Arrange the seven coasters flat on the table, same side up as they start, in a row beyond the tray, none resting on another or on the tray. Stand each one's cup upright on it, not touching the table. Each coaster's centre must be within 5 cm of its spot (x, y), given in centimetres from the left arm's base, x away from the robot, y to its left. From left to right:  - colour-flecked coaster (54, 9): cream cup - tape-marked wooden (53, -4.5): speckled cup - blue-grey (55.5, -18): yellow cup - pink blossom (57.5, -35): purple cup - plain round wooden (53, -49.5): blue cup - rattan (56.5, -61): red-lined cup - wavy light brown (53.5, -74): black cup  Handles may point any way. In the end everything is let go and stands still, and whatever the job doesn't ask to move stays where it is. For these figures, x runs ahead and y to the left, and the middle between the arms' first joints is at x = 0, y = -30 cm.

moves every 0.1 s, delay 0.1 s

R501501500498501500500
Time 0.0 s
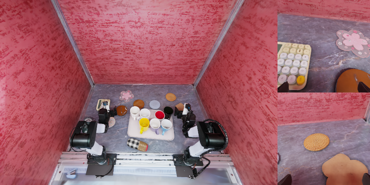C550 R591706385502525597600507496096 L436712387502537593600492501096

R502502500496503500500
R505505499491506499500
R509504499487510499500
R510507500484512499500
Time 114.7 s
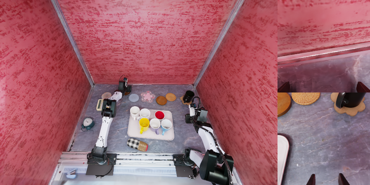C550 R600707366500573568600501499032 L465729466518553583598500479093

L484502463492502502500
L488501470493502502500
L484503469492502502500
L480504466491501502500
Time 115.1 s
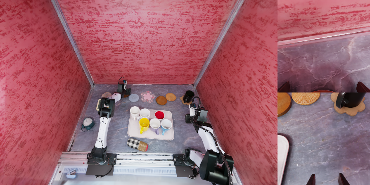C550 R600707366500573568600501499032 L464729457518557580597500478093

L480504468491500502500
L478504465491500501500
L477504462491500501500
L481503467492500501500
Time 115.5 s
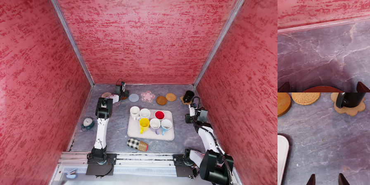C550 R600707366500573568600501499032 L459729448518560578597500477093

L480505466492500501500
L480506463493500501500
L481507464493500501500
L482509466492500501500
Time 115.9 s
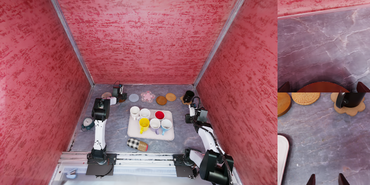C550 R600707366500573568600501499032 L455729438517563576597500478093

L483513468492499501500
L487515472491499501500
L489518478490499501500
L492512489490499501500
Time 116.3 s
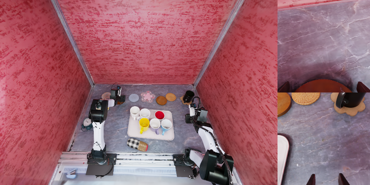C550 R600707366500573568600501499032 L452729432517564575598500478093

L494507495491499501500
L495492500491499501500
L496478506492499501500
L496471507495499501500
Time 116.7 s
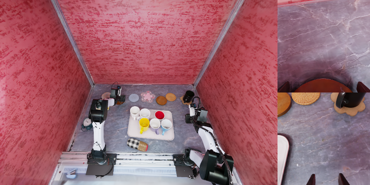C550 R600707366500573568600501499032 L452729432517568571598499478093

L496466508
L496474504
L496477503
L497475506503500500500
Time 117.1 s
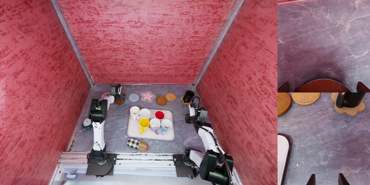C550 R600707366500573568600501499032 L452727432516573567598498478093

L497472509505500500500
L497470510506500500500
L497470511506500500500
L497472510506499499500
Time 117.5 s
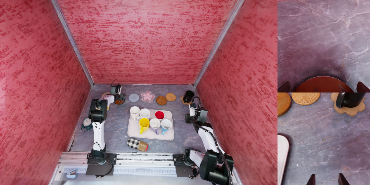C550 R600707366500573568600501499032 L452727431516574566598498478093

L497477507505499499500
L497484504504499500500
L498493502
hold
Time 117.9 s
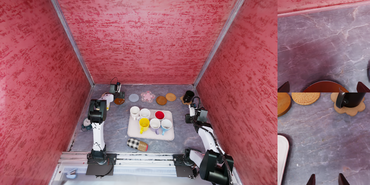C550 R600707366500573568600501499032 L451720434516571569598499478093

hold
L500502500
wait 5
L501502500
L500503499
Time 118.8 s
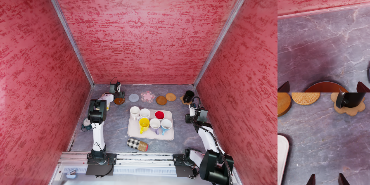C550 R600707366500573568600501499032 L451719434515570570598500479093

L500503499
L500503499
L500503499
L500503499
L500503499
L504497494498502500500
L507490488498504500500
L516477473496510500488
L525464458495516501488
